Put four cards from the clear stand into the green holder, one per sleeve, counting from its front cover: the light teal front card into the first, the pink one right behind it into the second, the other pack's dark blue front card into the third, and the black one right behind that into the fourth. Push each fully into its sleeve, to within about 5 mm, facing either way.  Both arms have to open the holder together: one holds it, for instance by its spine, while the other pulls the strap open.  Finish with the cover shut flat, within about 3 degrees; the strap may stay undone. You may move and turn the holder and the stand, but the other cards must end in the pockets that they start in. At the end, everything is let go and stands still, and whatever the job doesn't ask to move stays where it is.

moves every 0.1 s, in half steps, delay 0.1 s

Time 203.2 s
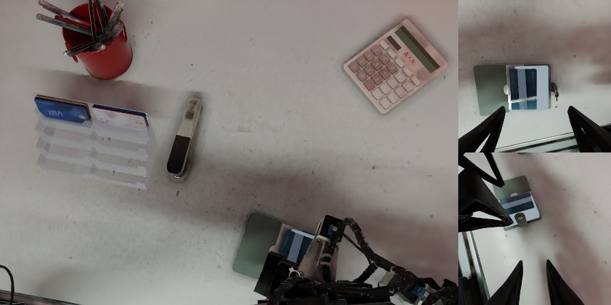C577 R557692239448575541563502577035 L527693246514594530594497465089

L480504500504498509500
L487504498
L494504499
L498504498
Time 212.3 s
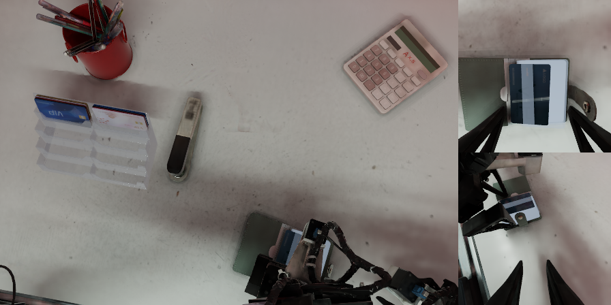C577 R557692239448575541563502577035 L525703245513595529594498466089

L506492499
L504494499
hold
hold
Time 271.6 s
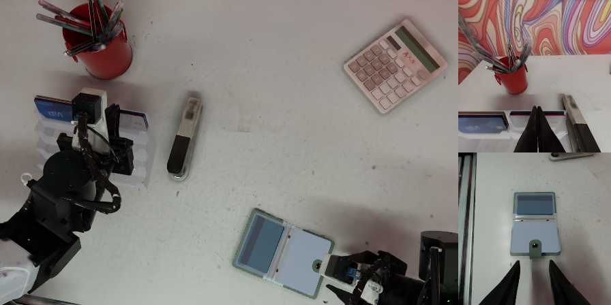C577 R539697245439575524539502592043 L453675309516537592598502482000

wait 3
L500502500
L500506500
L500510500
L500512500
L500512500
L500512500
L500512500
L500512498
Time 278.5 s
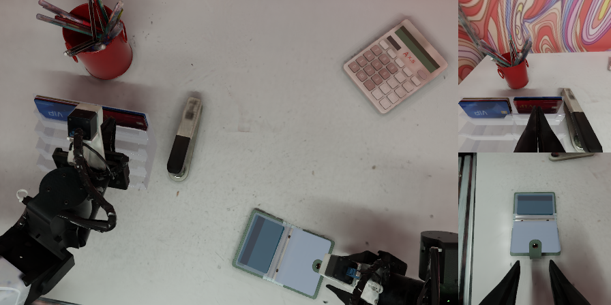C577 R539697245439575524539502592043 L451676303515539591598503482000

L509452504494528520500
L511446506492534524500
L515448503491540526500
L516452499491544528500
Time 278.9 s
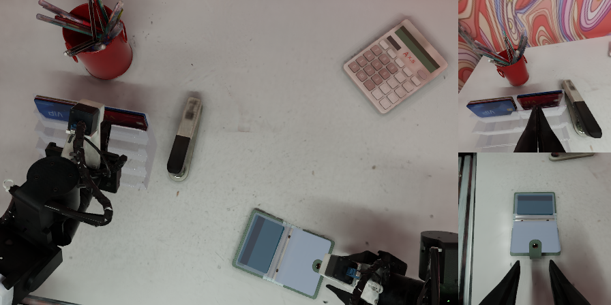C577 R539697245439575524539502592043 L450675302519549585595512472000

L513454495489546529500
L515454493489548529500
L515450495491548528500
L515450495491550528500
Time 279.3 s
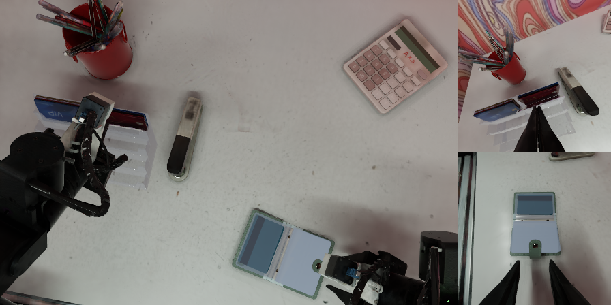C577 R539697245439575524539502592043 L449672301526563574584523451000

L513456495492550530500
L513462495490548531500
L513464495490548531500
L512466498489548529514
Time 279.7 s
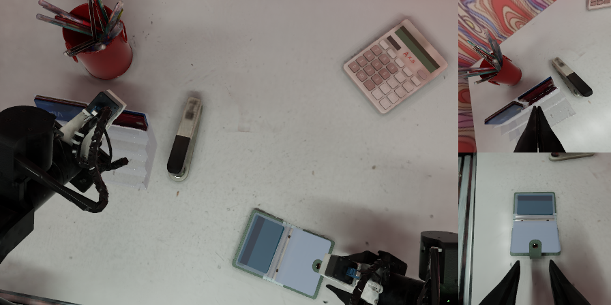C577 R539697245439575524539502592043 L450670299528574561568529433000

L508468500489546529506
L507472505489546529500
L509476504489546529500
L508478509489546527505
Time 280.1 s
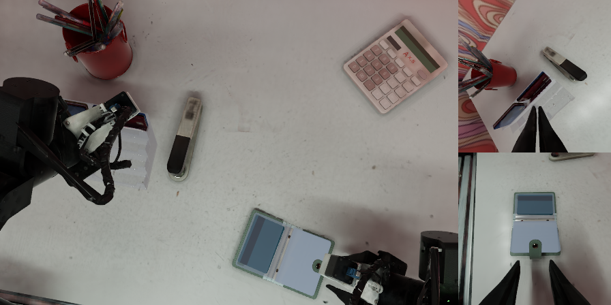C577 R539697245439575524539502592043 L450670299526583549550531419002

L508480509489546527505
L508480511489546527506
L506482509489544527500
L506482509487544527500
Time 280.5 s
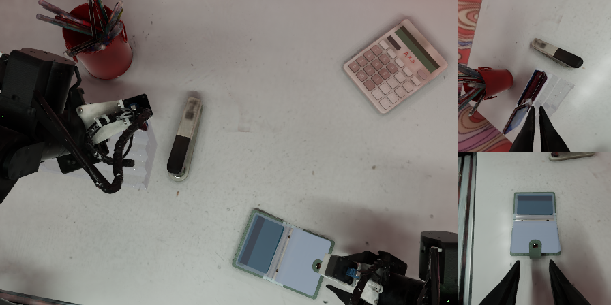C577 R539697245439575524539502592043 L450670300521591535528528408006

L504484509487544529500
L504486509488544531500
L503488506488544531500
L499490506486542531507
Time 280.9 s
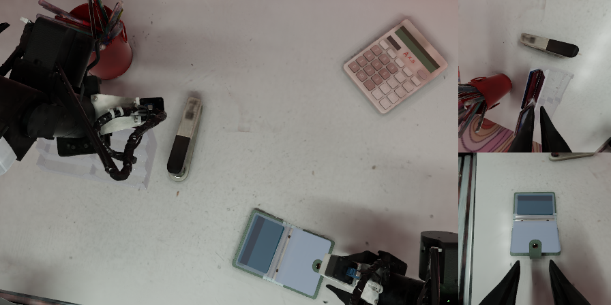C577 R539697245439575524539502592043 L450671302511597521503521402007

L497490507486542531506
L497488505490532522500
L496484499496520513500
L498482498499512506500
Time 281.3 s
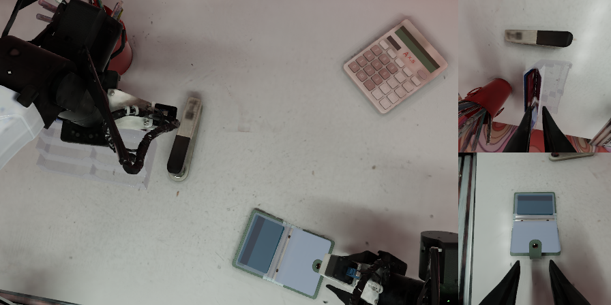C577 R539697245439575524539502592043 L450672303502599513486513402013

L500480502502508502500
L503478507504506499500
L506480509506504497500
L506478509506504497500
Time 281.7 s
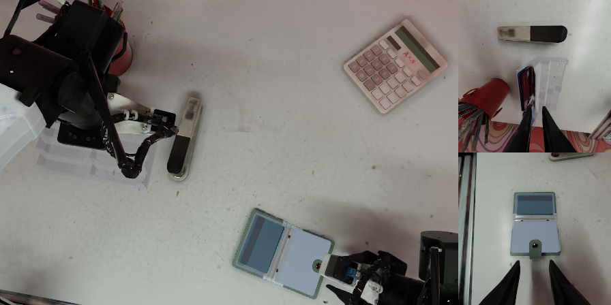C577 R539697245439575524539502592043 L449672302499599511483511402013

L506482509
L505488505
L502494502
hold
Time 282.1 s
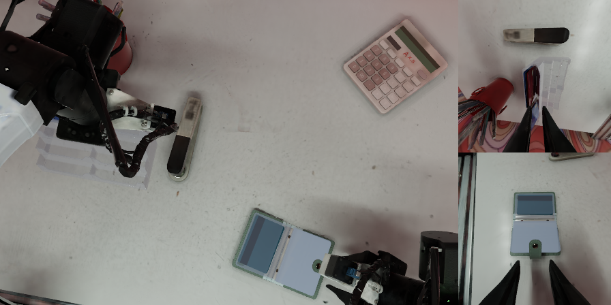C577 R539697245439575524539502592043 L450670303500599513482513403013

hold
L502512498506500497500
L504522497509500496500
L503530495513500495500
L504520501513498495500
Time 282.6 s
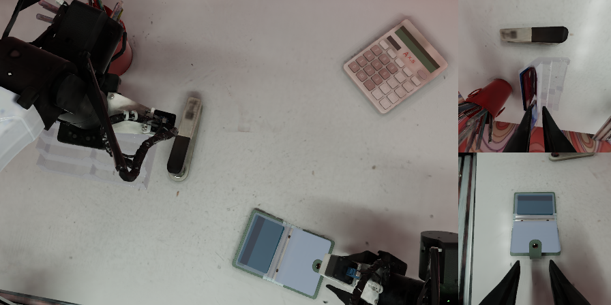C577 R539697245439575524539502592043 L450672301500599513481513403013

L506512511515498495500
L505508515514498497500
L502512512512498498500
L500514510510496498500
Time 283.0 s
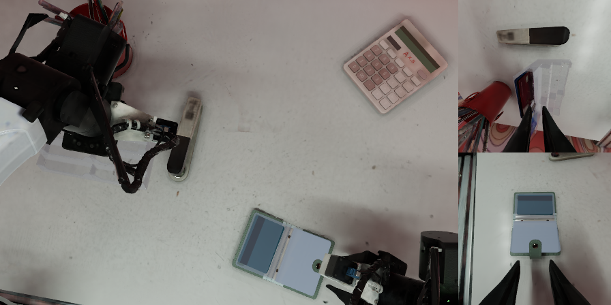C577 R539697245439575524539502592043 L450675301501599516480516403013

L500516510510496498500
L500512510508496498500
L500506510508496498500
L500502508508496498500
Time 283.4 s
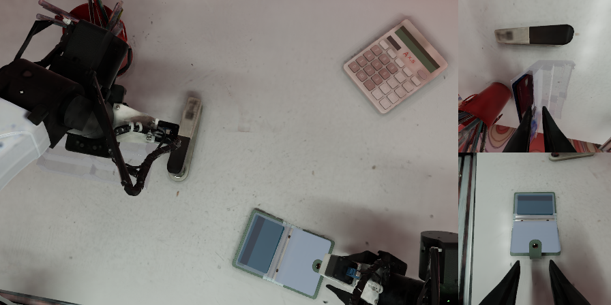C577 R539697245439575524539502592043 L450678302502598517480517403013

L499502506506496499500
L499502504506496499500
L499502504
hold
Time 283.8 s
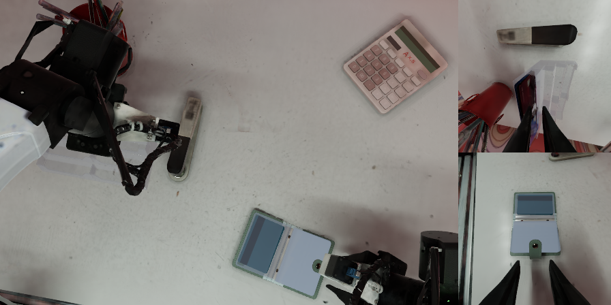C577 R539697245439575524539502592043 L450678302502598518481518404013

L498498502
L500496502
hold
hold
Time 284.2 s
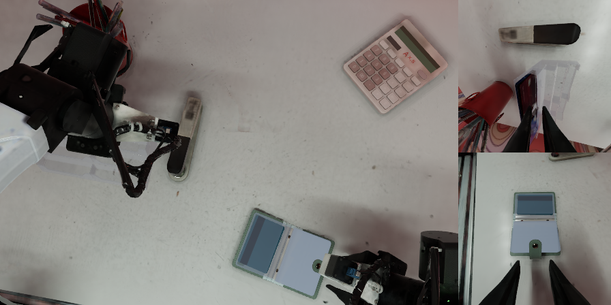C577 R539697245439575524539502592043 L450678303502598520482520404013

hold
L500502500498502500486
L500502500498502500486
hold
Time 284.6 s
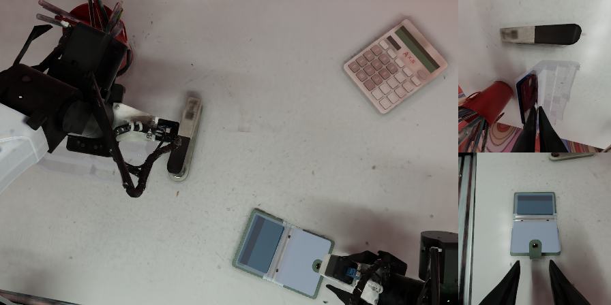C577 R539697245439575524539502592043 L450678303502598521482521404001

hold
hold
hold
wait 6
R500482502493500485486 L499488496
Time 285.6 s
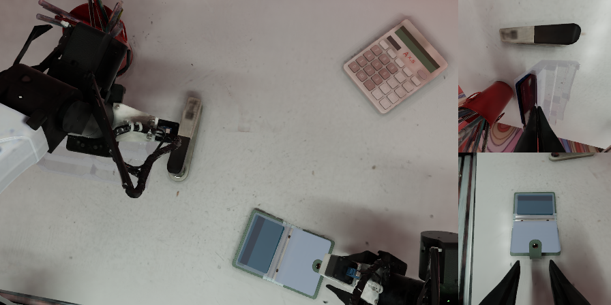C577 R539697245439575524539502592043 L450678303502598521482521404000

R500464502488500472486 L501474494
R492458510484500458482 L500460490
R489462516483506452489 L497450486
R480488514476510448484 L496438480
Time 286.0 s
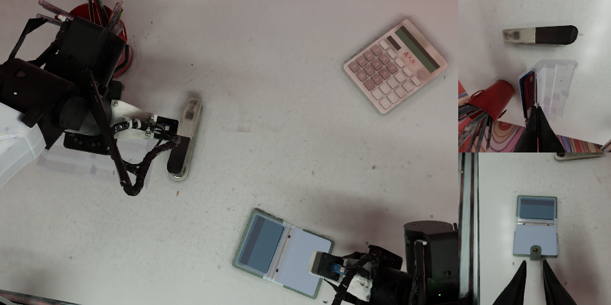C577 R535691247447582519534500594023 L450675303502598520481520404000

R476508515473516444489 L497424474
R478518521478518447491 L506426468493494495500
R481520526485518452500 L515434462488488492500
R490530524493518463494 L529458458477478488500
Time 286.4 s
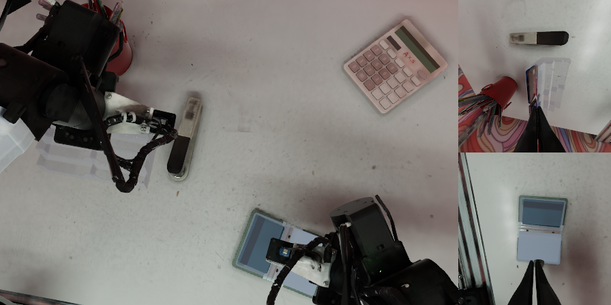C577 R528691248468594507532504595004 L451665302502598520482520404000

R496540521497514474500 L540484452466472484500
R509540515501512484500 L546504452458468484500
R513532516504510491500 L550514452454464482500
R527516505505506495500 L552512451453464480500
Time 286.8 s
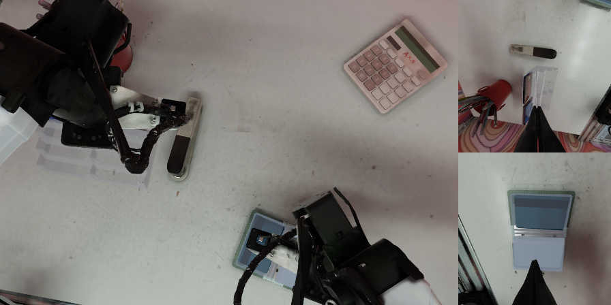C577 R526696250480598505537503593000 L458661297508599506495506400000

R540504496503506495500 L556506451453462479500
R549496491503504495500 L555506449453462479500
R555492487 L558506450453462479500
R557502481 L557506448453464479500
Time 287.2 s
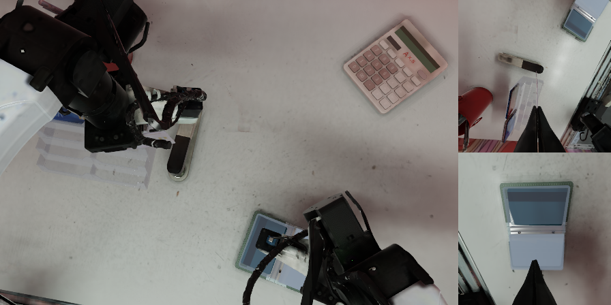C577 R530697249480598506539502592000 L464662293517598491509489401000

R561512476499498494500 L560506450453464479500
R543514479497496494519 L560506450453464479500
R524510487497496494519 L560506450453462479500
R505502495499494496533 L559510448451462479500
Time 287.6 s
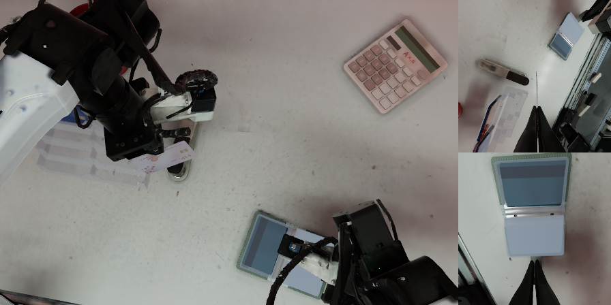C577 R537698247481598507541502591011 L472663288529593477523470408000

R502500498502496498520 L559514448449464479500
R504502499506498511510 L562516451451464479500
R504502499511498524500 L562516453453464477500
R504502497515498536500 L562516453453464477500
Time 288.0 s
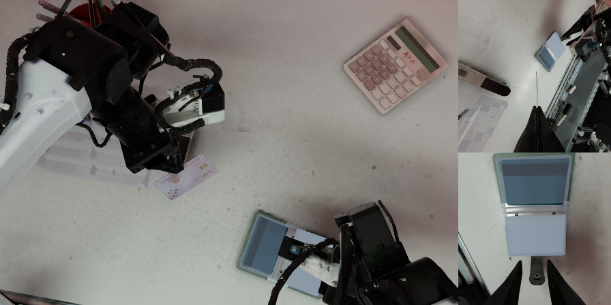C577 R538698246479598507540502592037 L479665282541584464534449421000

R497498505520496541500 L562510453453464477500
R489496508523494544500 L565502455456464474500
R486494511523492546500 L567498455458462471500
R484492513526492548500 L567492455460462471500
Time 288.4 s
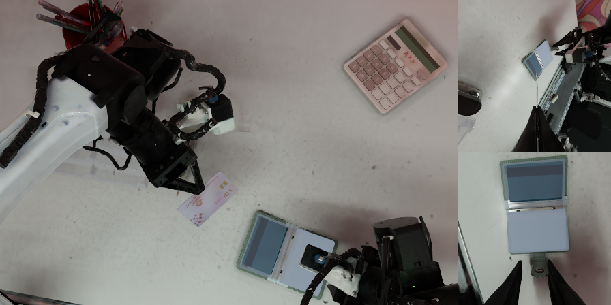C577 R540700244463592514542504591037 L486671275553572455542431441000

R484490513528492550500 L567484457461462469500
R482486512524490538500 L568484462463466468500
R482484512519490525500 L567490465466468470500
R482480514515490513500 L564500471470472471500
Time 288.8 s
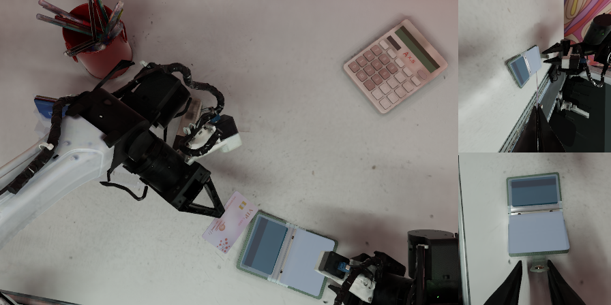C577 R540701244446582521542505590037 L494674267566558453545419463000

R487486509510494508500 L560504474474474472500
R491490506507496507500 L559510480481478473500
R493492505507496505500 L558514485485482474500
R494494503505496503500 L553518492492488477500
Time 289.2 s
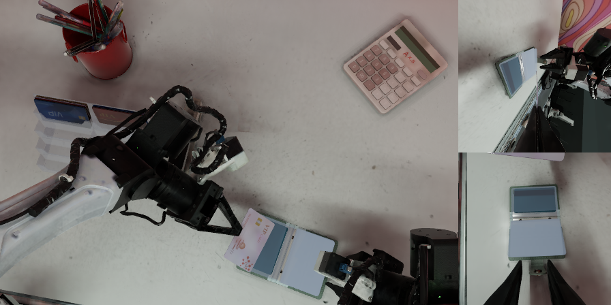C577 R539700246442578523540503592037 L501682261576548456545412482000

L546522497496492478500
L538528499497496484500
L527526495497498486500
L523518493500500488500
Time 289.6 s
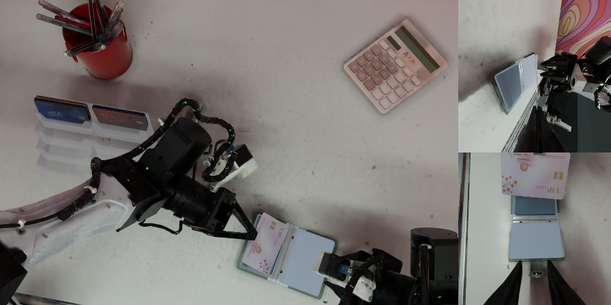C577 R538699246441578523538502592037 L507688261580543458541410486000

L517514493500502490500
L513512493500502490500
L511514492500502492500
L508514490500502492500
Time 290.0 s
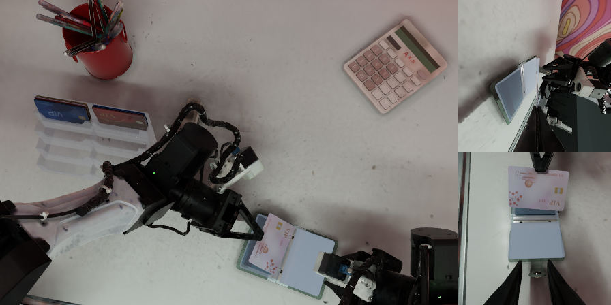C577 R538699246441578523538502592037 L509691261581542459540409486000

L508514488499502494500
L508514488499502494500
L504510489
L502506491
